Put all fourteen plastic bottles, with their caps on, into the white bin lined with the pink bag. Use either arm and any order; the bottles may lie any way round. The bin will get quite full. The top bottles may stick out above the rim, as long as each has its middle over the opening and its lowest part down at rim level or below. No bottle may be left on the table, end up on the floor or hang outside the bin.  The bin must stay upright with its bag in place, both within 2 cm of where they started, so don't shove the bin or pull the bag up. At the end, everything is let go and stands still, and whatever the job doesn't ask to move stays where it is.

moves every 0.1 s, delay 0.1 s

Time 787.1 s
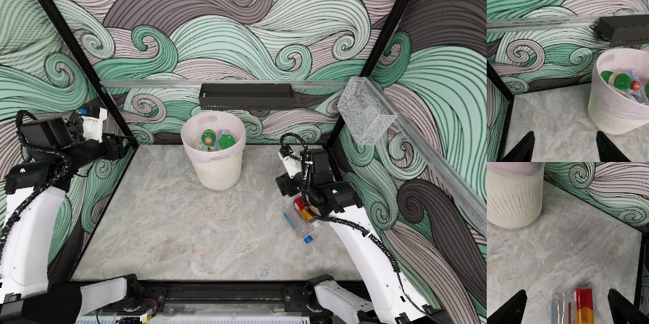C550 R537637349482569571588479543080 L400602363517540590598500481064

R516522474495498497500
R515522473495498498500
R515525471495498497500
R520533466493499497500
R513524473494499498500
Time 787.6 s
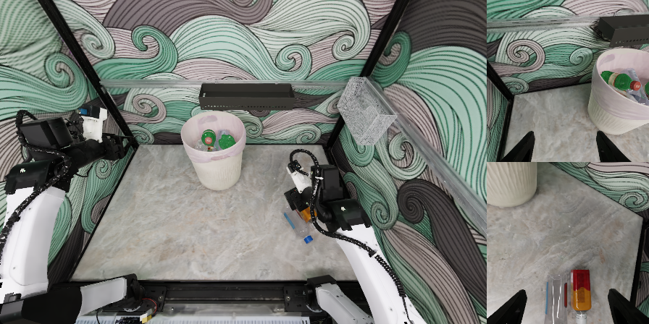C550 R545647340486572568587477543080 L400602363517540590598500481064

R512525473494498498500
R512529471494498498500
R517536465493499497500
R511526472494499498500
R510526473494498498500
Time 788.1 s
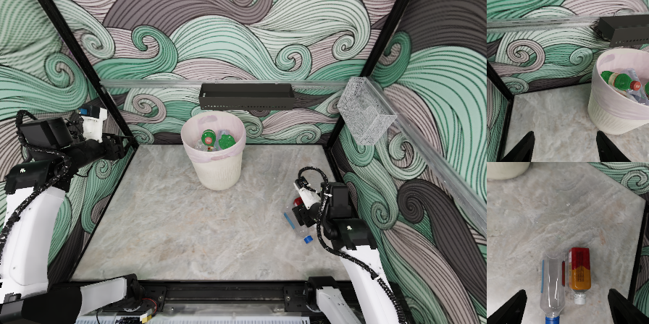C550 R552655331490575566587475542080 L400602363517540590598500481064

R509529473493498498500
R511534469493499498500
R508529472493499498500
R505525475494498499500
R503522479494498499500
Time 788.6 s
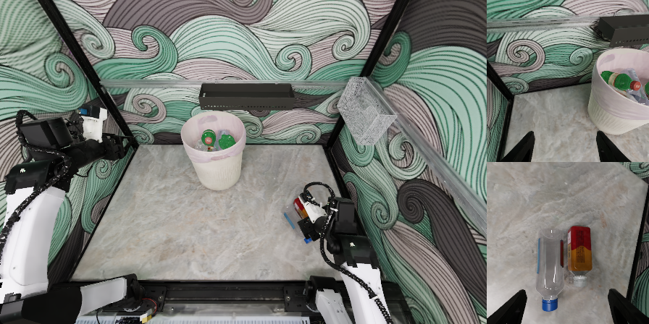C550 R557663324494576565587472541080 L400602363517540590598500481064

R502522480494498500500
R501520481493498500500
R500518483494499501500
R499516484494499501500
R499517484494499501500
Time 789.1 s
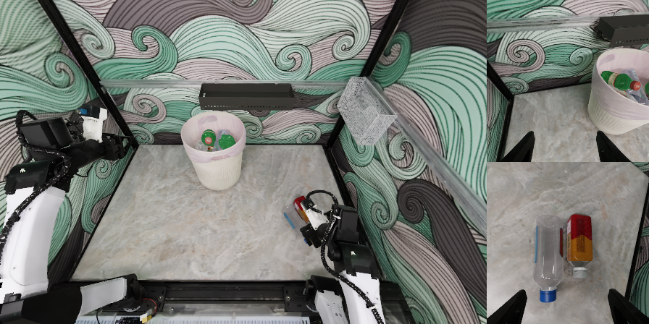C550 R559667320496577564586470542080 L400602363517540590598500481064

R499516484494499501500
R499516484495499502500
R498514486495499502500
R496512488495499502500
R495510490495498502500
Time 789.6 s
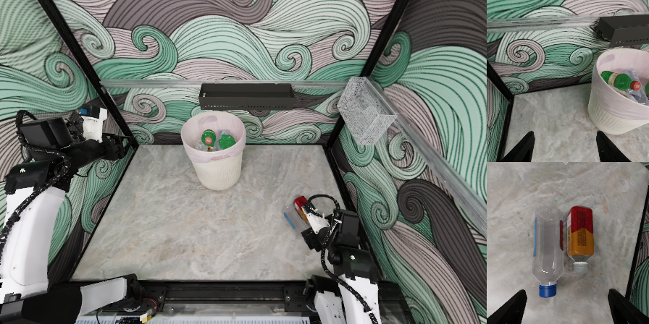C550 R561669318497577563586469541080 L400602363517540590598500481064

R495510490495499502500
R496509490495499502500
R496509490495499503500
R496508491496499502500
R496506494497499502500
R498503496
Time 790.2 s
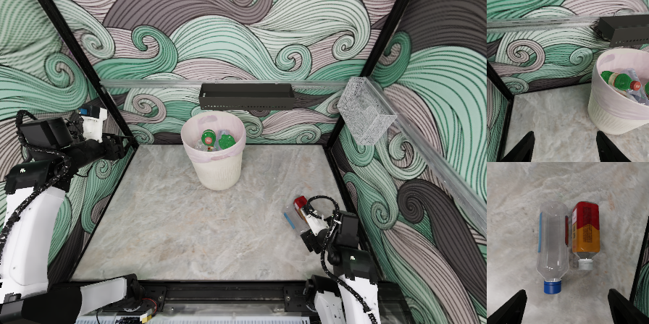C550 R560671316495580560586472543080 L400602363517540590598500481064

hold
hold
hold
hold
hold
R499512504500501500511
